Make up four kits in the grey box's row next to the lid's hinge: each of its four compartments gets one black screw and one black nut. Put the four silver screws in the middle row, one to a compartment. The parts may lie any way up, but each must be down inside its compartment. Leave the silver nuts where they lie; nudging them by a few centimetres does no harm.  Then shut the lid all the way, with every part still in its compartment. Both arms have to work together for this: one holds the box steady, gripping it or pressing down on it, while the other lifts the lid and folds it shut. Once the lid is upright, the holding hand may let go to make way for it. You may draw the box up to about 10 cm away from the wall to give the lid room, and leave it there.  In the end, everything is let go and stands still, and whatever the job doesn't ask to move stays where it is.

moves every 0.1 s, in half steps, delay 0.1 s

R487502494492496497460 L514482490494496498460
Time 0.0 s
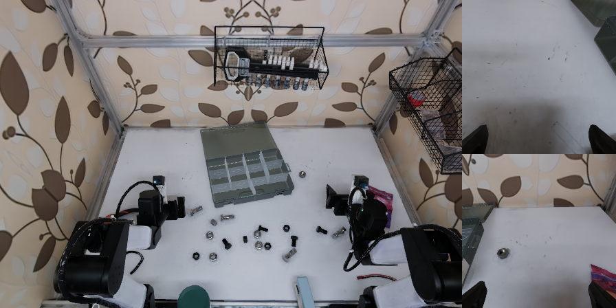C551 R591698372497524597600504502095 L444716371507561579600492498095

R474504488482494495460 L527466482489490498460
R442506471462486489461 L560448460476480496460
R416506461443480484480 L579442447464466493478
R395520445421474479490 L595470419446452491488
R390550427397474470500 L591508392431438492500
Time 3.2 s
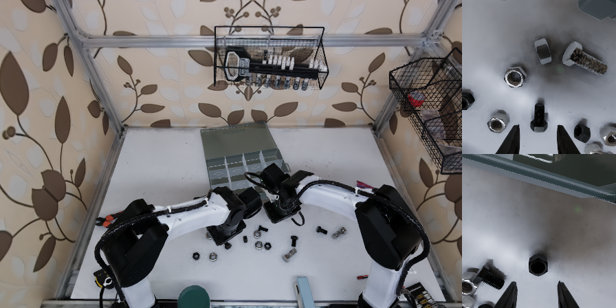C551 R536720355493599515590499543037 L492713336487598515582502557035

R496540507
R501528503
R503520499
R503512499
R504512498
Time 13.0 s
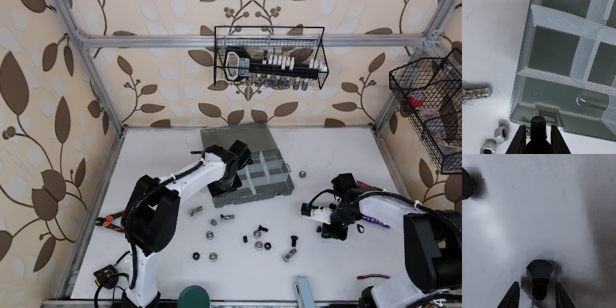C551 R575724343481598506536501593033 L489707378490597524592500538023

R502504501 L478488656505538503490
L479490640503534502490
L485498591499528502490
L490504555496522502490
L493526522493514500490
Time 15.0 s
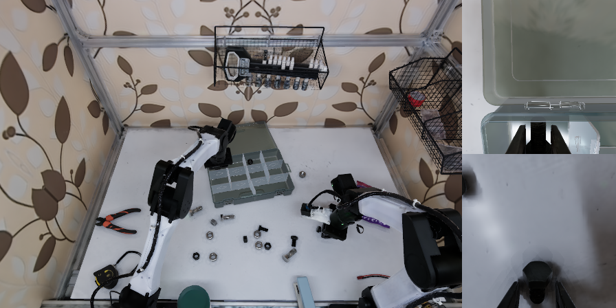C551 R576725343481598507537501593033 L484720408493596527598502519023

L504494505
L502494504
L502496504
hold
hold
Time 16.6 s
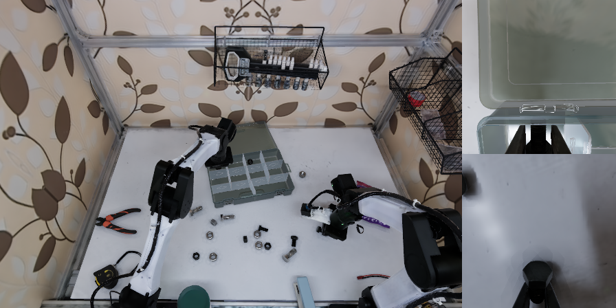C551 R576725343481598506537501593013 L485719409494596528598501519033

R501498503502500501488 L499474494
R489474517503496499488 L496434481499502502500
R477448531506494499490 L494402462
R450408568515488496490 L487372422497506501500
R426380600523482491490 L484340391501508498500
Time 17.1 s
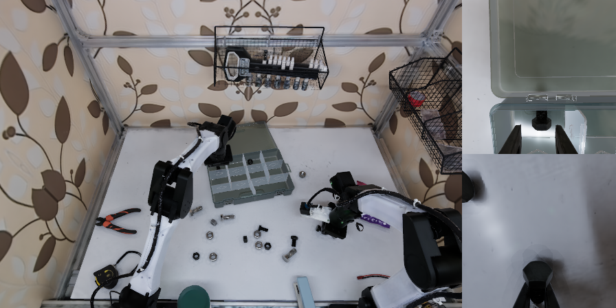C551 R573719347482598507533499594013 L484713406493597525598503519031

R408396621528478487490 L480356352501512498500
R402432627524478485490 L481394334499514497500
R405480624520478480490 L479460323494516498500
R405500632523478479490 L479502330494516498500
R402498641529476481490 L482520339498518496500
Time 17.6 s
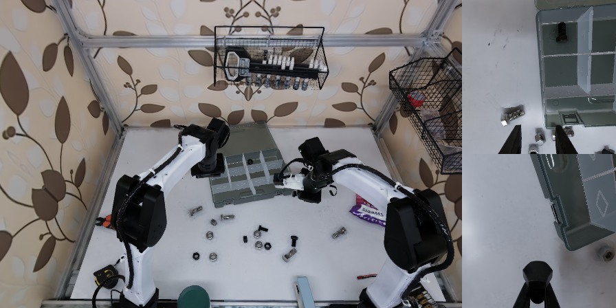C551 R552705372486597521515481597013 L477695372493598521599504512031

R398492651535474483490 L486518344503518492500
R394488656538472482490 L488534348504516491500
R393490654538470482490 L486554347505516489500
R400506647535472483490 L485574356502512489500
R409522634531472482490 L487580364501510491500
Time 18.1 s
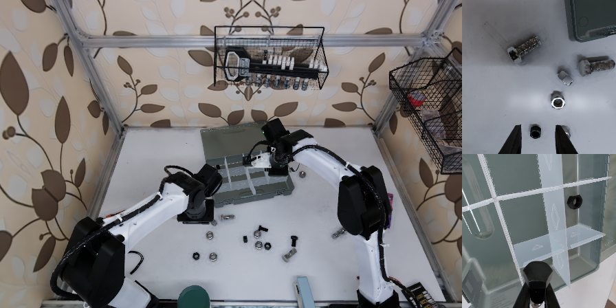C551 R529705401489591539495460592013 L471706337495598517600505498031

R437542602523480484490 L496560404504506491500
R456556577516486487490 L501542433505502489500
R481550543509492489490 L505520470507496490500
R487536530507494493490 L506508487506496492500
R490514522507496497490 L507502497504496493500
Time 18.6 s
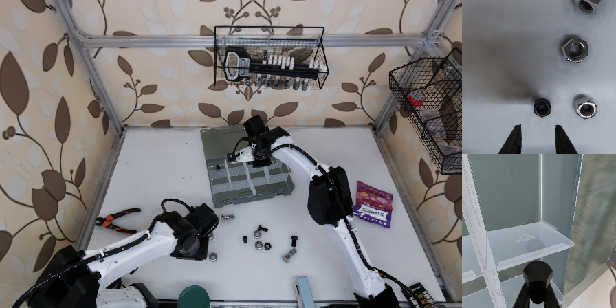C551 R522715414491590543483456588013 L470714323498598518600503494031

R487500523509498501490 L502502497503498495500
R490498519509500501490 L501502496
R492500516507500500490 L499502494
R492502516507500500490 L499502494
R492500516507500500490 L499502494
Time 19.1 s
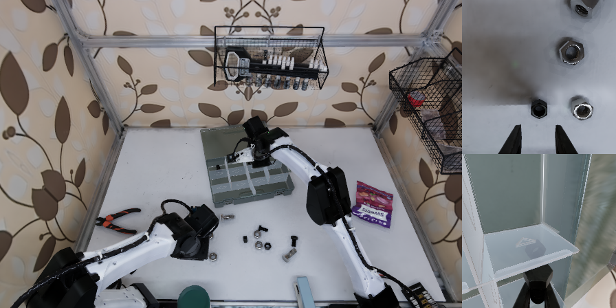C551 R521715415491589544482455587013 L470714323499598519600502495031

R491502513507500500490
R492502512506500502490
R493500507
R495500504
R497502501
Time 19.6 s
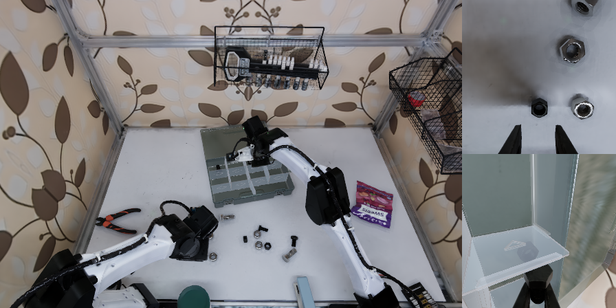C551 R520714417491588547483452586013 L470715323500598519600501495031

R499504497
R501506496
R502506497
R502506497
hold
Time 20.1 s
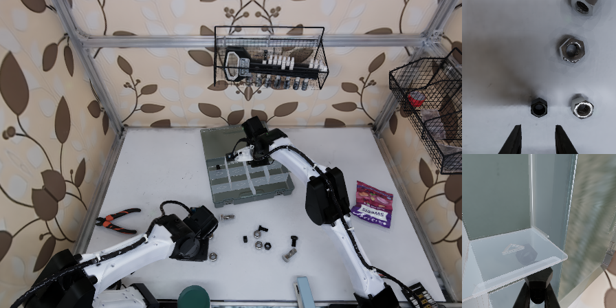C551 R520715417490587548483451586013 L470715323500598519600501495031

hold
R501500498498500499514
R501502498498500499509
R501500498498500499507
hold
hold
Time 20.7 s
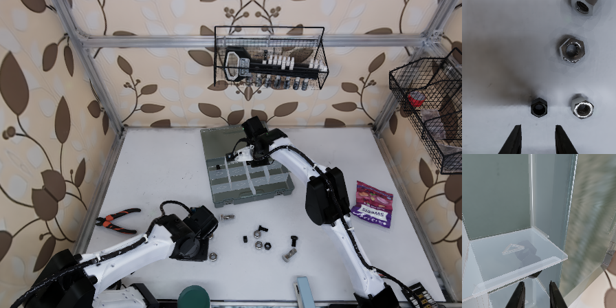C551 R520715417491588547483452586022 L470715323500598519600501495031

hold
R501488498
R501474496
R503438478497500501500
R504408457494502501500
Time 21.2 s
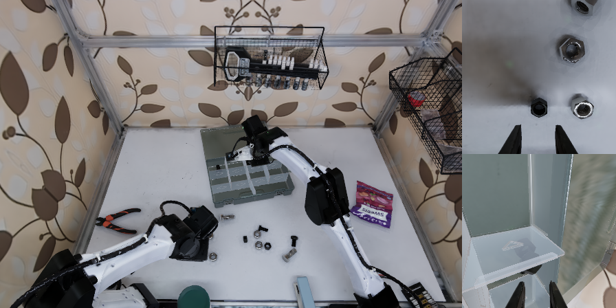C551 R520713417491588547482452586022 L470715323500598519600501495031

R510394416488506504500
R513376383484510509500
R515388354481514514500
R513416343479518517500
R512462333473520518500
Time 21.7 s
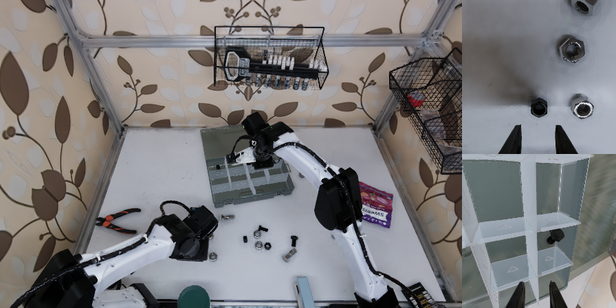C551 R523698395493593536486463592022 L470715323500598519600501495031

R511490332471522519500
R510504334470522521500
R506502339473524523500
R502516341475524524500
R500534341473524526500
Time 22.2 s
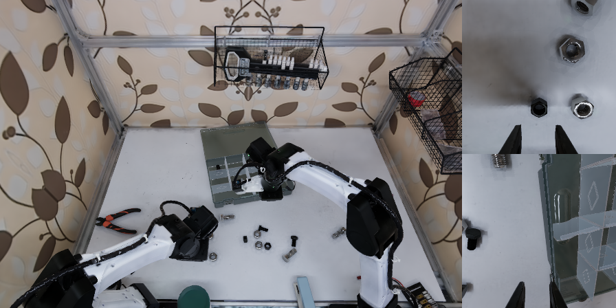C551 R527703360492598516497484599022 L470715323500598519600501495031

R499550350475524524500
R497554364476524525500
R491536401485522523500
R486518431490518522500
R481498471497514519500
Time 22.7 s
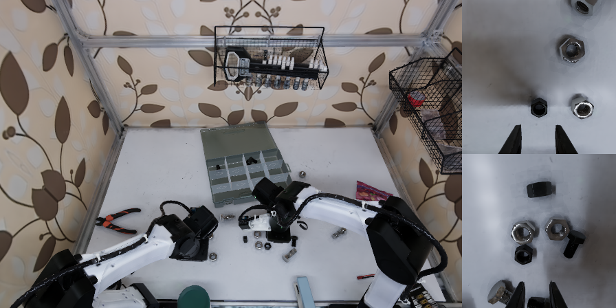C551 R530715333488599501507500600022 L470715323500598519600501495031

R484490487499510516500
R489486495501506513500
R494488494501504510500
R497488491499504509500
R499488490499504509500
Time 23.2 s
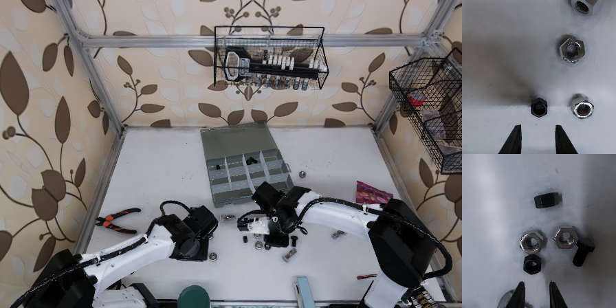C551 R528716333484599501510500599022 L470715323500598519600501495031

R498488492500502507500
R498492496
hold
hold
hold
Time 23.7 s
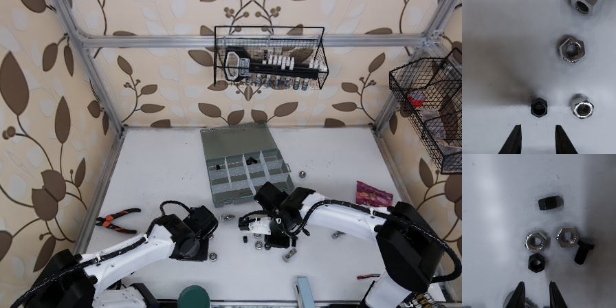C551 R528714332480598502511501599022 L470715323500598519600501495031

hold
hold
R500514500500504500514 L500514500500502500504
R498528499498508499514 L502528501
R498546499498510499508 L501544503500504500500
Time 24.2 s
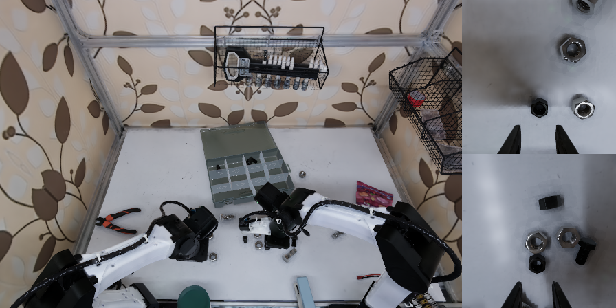C551 R528715331480598502513501599035 L469716322500598519600501495034

R496556499501510498500 L504554508501506498500
R496556502501506498500 L508548510501506498500
R495548504 L513534513503504495500
R493530510 L515516517506502494500
R496518509 L512506515506502494500
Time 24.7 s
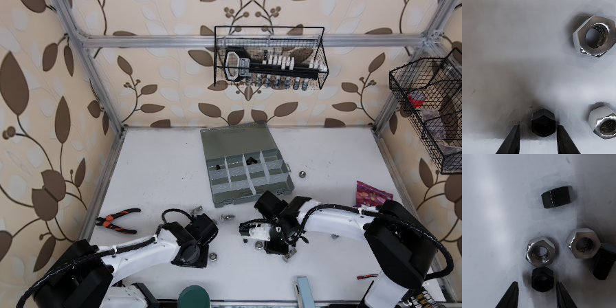C551 R528723331479598502516501599035 L469725321499598518600502492034

R498514506 L508504510
R502514504 L503504507
R503514502 L501504506
R504514501499502494500 L501502506
R504512501 L502502504
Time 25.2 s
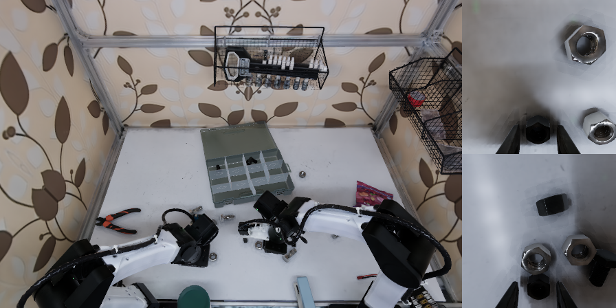C551 R527723331479598503517501599035 L470725322501598519600501491034

R503508502
R502504501
hold
hold
hold
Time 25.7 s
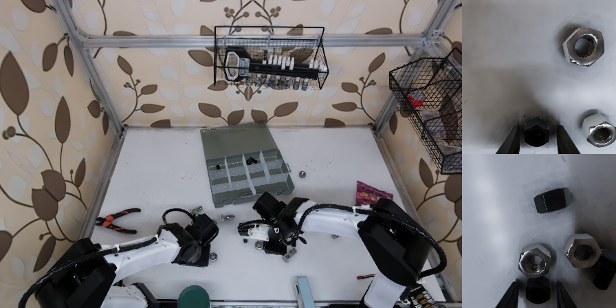C551 R528724331481598503517501599035 L470725323501598519600501491034

R500500500500500500465 L499500502500498500465
R500500500500498500465 L499500502499498502465
R500500500500498500481 L499500502500498500481
R500500500500498500481 L499498502500498500481
R500498500500500500481 L499498502500498500481
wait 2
R500474500 L503476517
R500448500 L507454533500496500490
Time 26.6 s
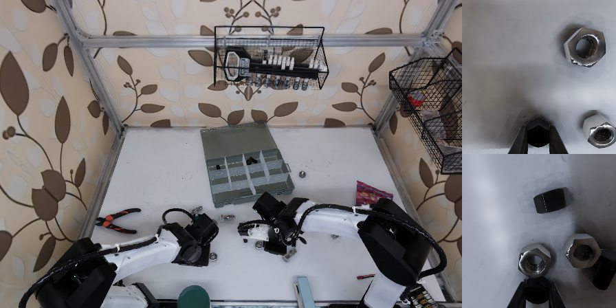C551 R528725331481598503517501598020 L470725323501598519600501492020

R499404502 L515412575501494498490
R496366502 L519386601501494498490
R500368514502504504490 L521390627498492499490
R511394517501508503490 L520408633496494499490
R526444548499526502490 L518456632492494502490
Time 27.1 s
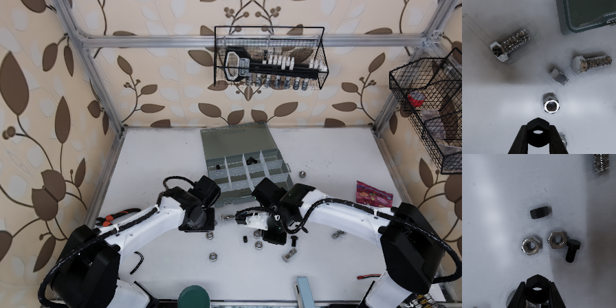C551 R524706335478597506517498598020 L476704349503597525600497502020

R532474581499540502490 L520488633492492502490
R534484630502560508490 L524508638493492500490
R524488662507570512490 L526512645497490498490
R521490677510576514490 L530506650501490496490
R518486687513578516490 L530504650501490496490
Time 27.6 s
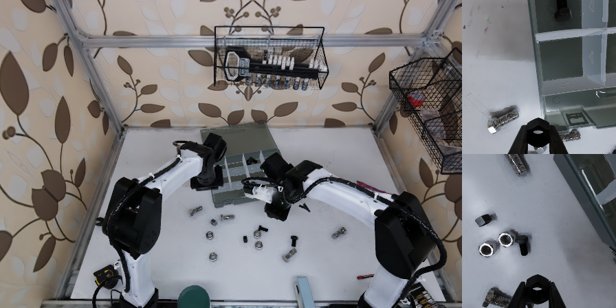C551 R531704357479597513550499587020 L481705382501597523599497511020

R515482690517580518490 L529520637501490496490
R519480692517582518490 L525540622498490496490
R521482692517584518490 L514560577494492498490
R524486691517584518490 L509566544491494499490
R524512677513578516490 L503554509490496501490
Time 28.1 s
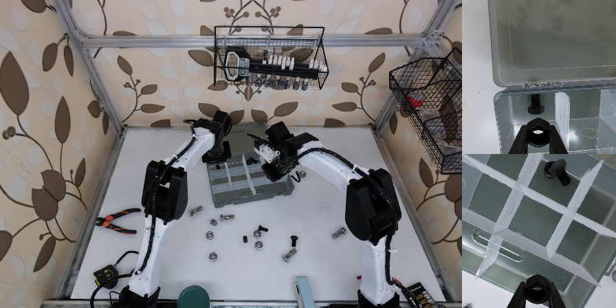C551 R533704395480593532585500553020 L485713407501597525598494517020

R524538662510572514490 L505534503
R522560615503554509490 L506514502
R520568578501538506490 L506504502
R517550540501524503490 L508502503
R511524531505516503490 L508502503
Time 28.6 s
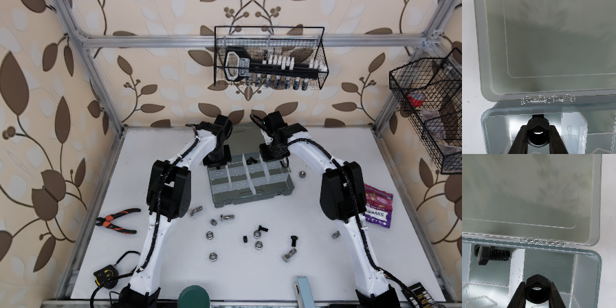C551 R534717416487591538597503526020 L485717407501597523598495517020

R509502525505510503490 L508502503
R509500523506508502490 L508502503
R510498521506506502490 L506502502
R511494517506506502490 L504502501
R511494517506506502490 L503502499
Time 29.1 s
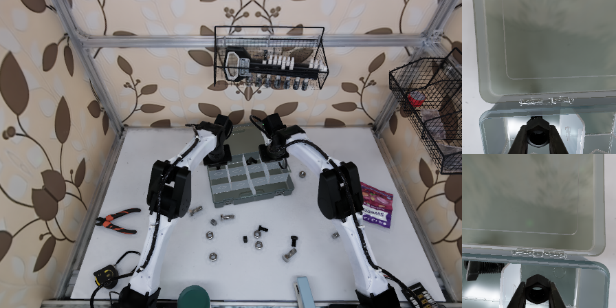C551 R534718417487591539597504524020 L485717408501597523598495518020

R511494517506506502490
R512496515504506501490
R509498511
R506498506
hold
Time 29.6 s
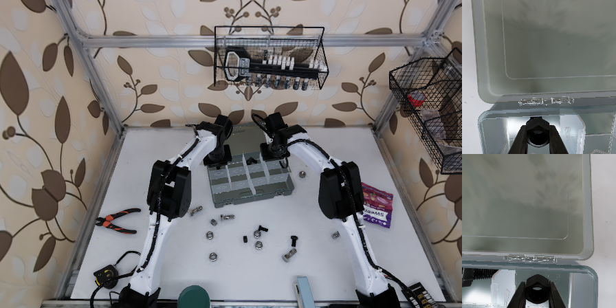C551 R536717419488590541598504521020 L486717408501597523598494518020

hold
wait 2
R497500501500498500514 L502500501500500500514
R497500501500498500509 L502500501501500498509
R497500501500498500508 L500500500501500498507
hold
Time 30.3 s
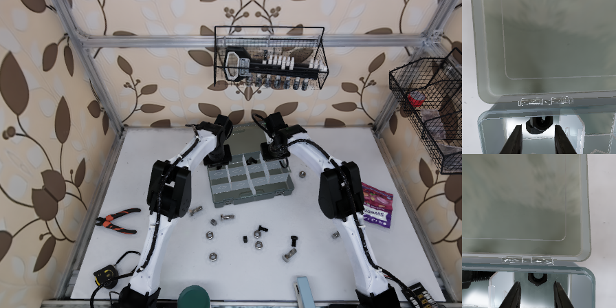C551 R536717420488590542598504521030 L486717408502597523598494518029

hold
L501500496
hold
R499486497 L499484497
R501472496 L498470496
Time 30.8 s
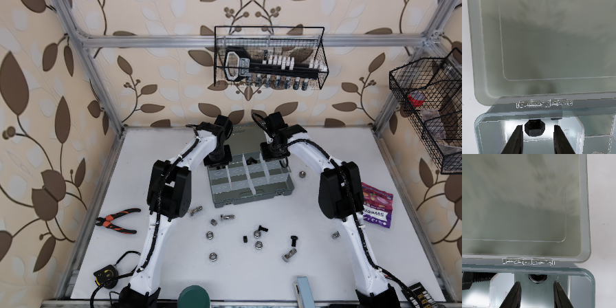C551 R535717420487590542598504521030 L486718408502597523598494518028

R512432474497506501500 L507434483501512503500
R525400452494512501500 L514396471499522504500
R551382412490530501500 L530382448498546506500
R573358383491546503500 L545380424499566509500
R594386358491562503500 L562412395495588511500
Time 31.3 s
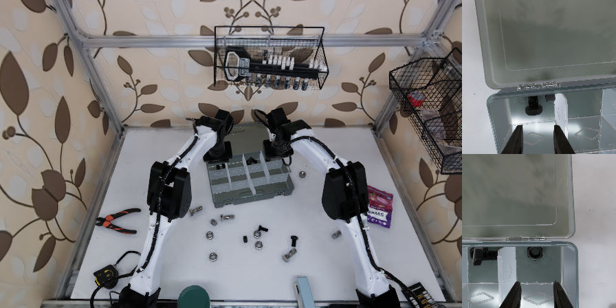C551 R540706411491592538599504512030 L488707404503598522600496504028

R604428351489572505500 L570444381493602514500
R610476345486578503500 L571474379492612516500
R611500351486582503500 L570486383492616516500
R613504354488586504500 L569484389493616514500
R615498356492586504500 L569476392495616511500
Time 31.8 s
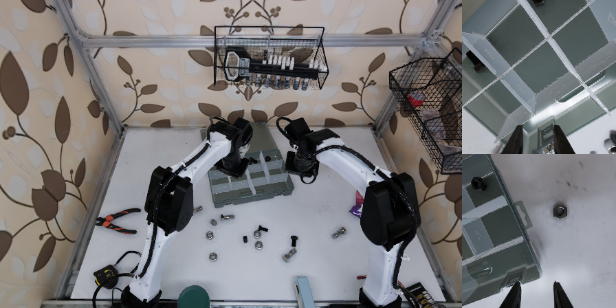C551 R559700380506596528595503469030 L503704382505599512582502443028

R613516354493586503500 L569474389495616511500
R614540350492586502500 L568480387495618511500
R607564353489582502500 L565506384494618513500
R600572364490578501500 L563530383493616514500
R576554399496562502500 L557544392492610512500
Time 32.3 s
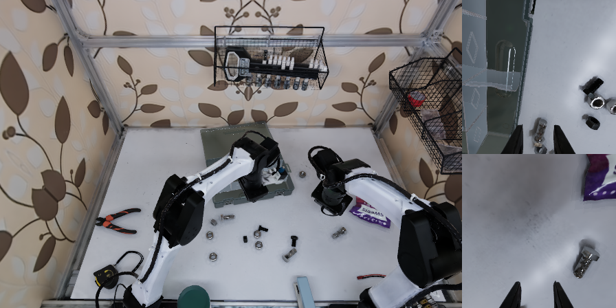C551 R580710351515598512568499427030 L518707360502600503524502403028

R556536427500548500500 L559546407494604508500
R532512463504530501500 L546538434497582505500
R516502479506516499500 L535534454497564505500
R510496485503508499500 L517528475497540505500
R509498482501506498500 L503520488497524505500
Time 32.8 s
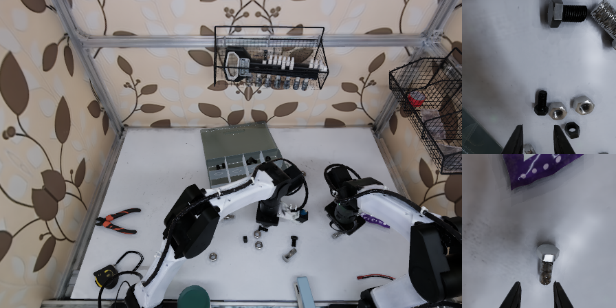C551 R586714345516598510553500415030 L528713346500600500475500403028

R509498479 L496512495498512503500
R510498478 L495510497498508503500
R509498482 L493508496498506503500
R509498487 L495506497498504503500
R507500490 L496506495
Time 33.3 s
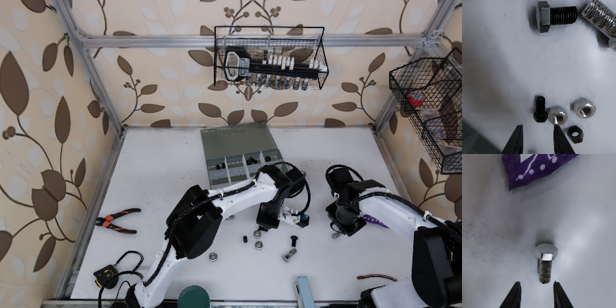C551 R587714343516598511552501414030 L528714346500600500471500404028

R506502492 L495506497
R504500493 L495506497
R502500497 L495504497
L495504497
L495502497
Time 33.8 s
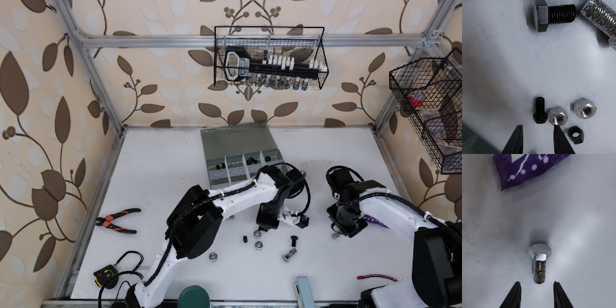C551 R587714342517598509551499414030 L528714346499600500470500405028

L497502498
hold
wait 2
R500514500500502500508 L500512500500488500500
R500528500500504500508 L500526500500476500500
R501546498500506500505 L498546499500468500500
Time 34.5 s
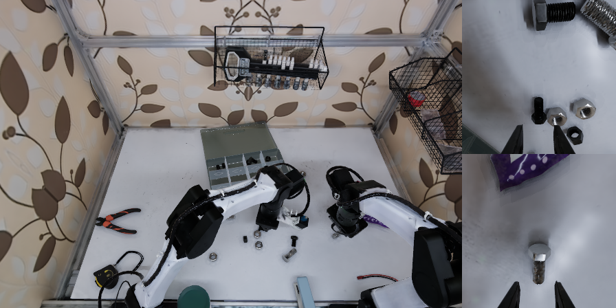C551 R587715341518598509551499414036 L527716345497600499473498404028

R501560503502506501500 L503558502501464498500
R499556509 L510550507502472497500
R498544513 L516536513504482493500
R495524518506502502500 L516516513506488492500
R496516517 L513506509504492493500
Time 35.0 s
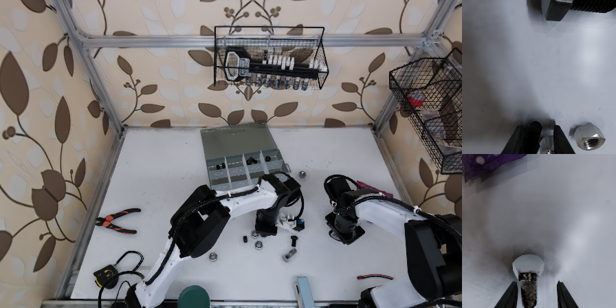C551 R588723340518598508549498413036 L525725344496600497485496401028

R498512511 L513500509504494493500
R498512506 L513498509503496495500
R498512503 L512496508503496495500
R499510502 L510496507503496495500
R499508502 L510496507503498495500
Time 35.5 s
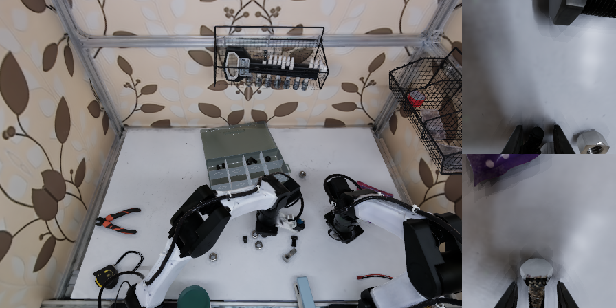C551 R588724341518598509549499413036 L526726344497600498487497401028

R499504502 L508496506
L505496503
L502496501
hold
hold
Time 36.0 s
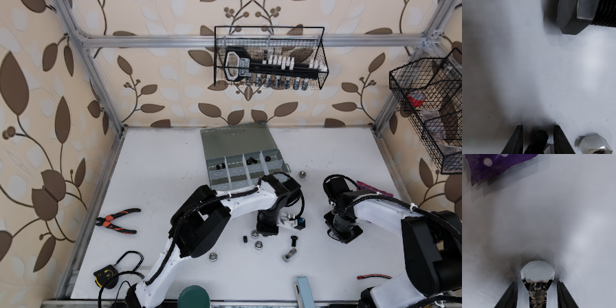C551 R588724342518598509549500413036 L527726345498600499488499401028

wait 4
R500500500500500500464 L496498499
R500500500500500500464 L493498500
R500500500500500500485 L491496499
R500500500500500500486 L488496499
R488474514501502503486 L488496499
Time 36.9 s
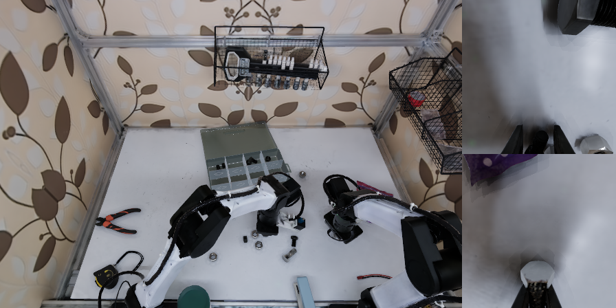C551 R588724342518598509549499413015 L527726345499600499488499401028

R477448528502504504486 L489496498
R447406566503510509490 L488496499
R421378597507512514490 L488496499
R397394616504516519490 L491496499
R389426613500518522490 L493496500
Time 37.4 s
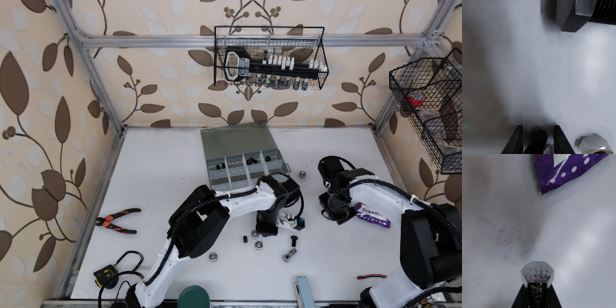C551 R578708359513598516544509410015 L526726345499600499488499401028

R388468608495522523490 L496496499
R386488607495522526490 L497496501
R383490615500524526490 L497496501
R379486621501524527490
R385498616502522526490
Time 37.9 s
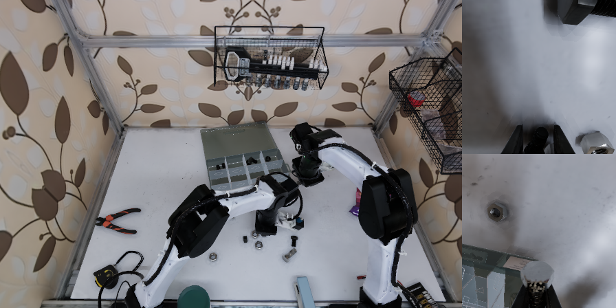C551 R556705387502599516530515406015 L526726345498600499488499401028

R393516604502518523490
R421540565498514518490 L504498501
R443552539496510514490 L504498501
R467544510494506508490 L504498501
R477524506498502506490 L503498502
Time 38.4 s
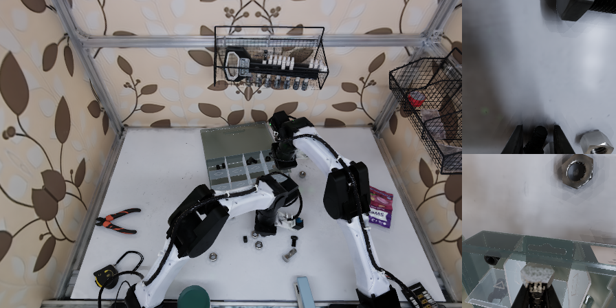C551 R543715403495599516519517403015 L525726345498600499488498401028

R478502507503500507490
R479494506503498507490
R479494506503498507490
R481494504504498505490
R482494505504498505490
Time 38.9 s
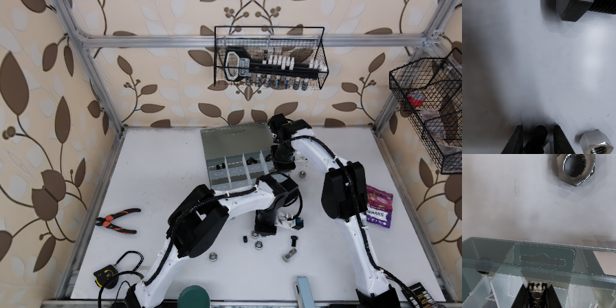C551 R542716403495599516518516403015 L525726345498600499488499401028

R482494505504496505490
R483494503
R489494502
R493494503
R498496503
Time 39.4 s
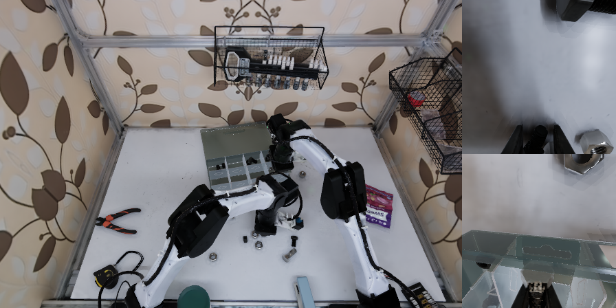C551 R540716403493598517519518403015 L525726345498600499488499401028

R499496504
R501496503
R501496503
hold
hold
